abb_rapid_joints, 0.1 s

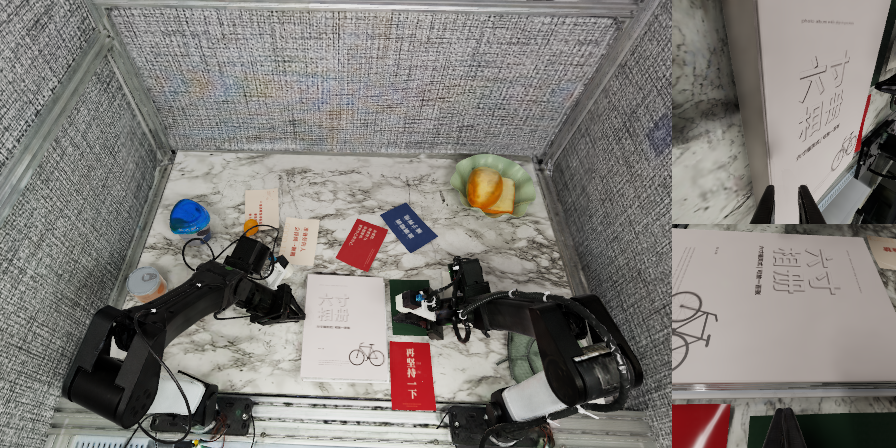R joints 16 89 27 -2 -54 -62, 213 -109 41, 3 84 -55, 100 -1 4, 0. L joints -19 80 38 -34 39 -24, 198 121 72, -2 -66 -75, -1 -75 66, 14. Camera -132 24 933, 56 2 -83, 4 -100 0
T_ROB_R: MoveAbsJ [15.5,89.1,27.0,-2.3,-53.5,-62.1], vmax, fine, tool0;
T_ROB_R: g_MoveTo 0.0;
T_ROB_L: MoveAbsJ [-19.2,79.6,38.3,-33.6,39.0,-24.3], vmax, fine, tool0;
T_ROB_L: g_MoveTo 14.3;

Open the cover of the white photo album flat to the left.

T_ROB_R: MoveAbsJ [15.7,89.6,25.2,-2.7,-55.4,-61.4], vmax, fine, tool0;
T_ROB_L: MoveAbsJ [-19.6,80.1,36.9,-31.9,36.9,-25.6], vmax, fine, tool0;
T_ROB_L: g_MoveTo 13.7;
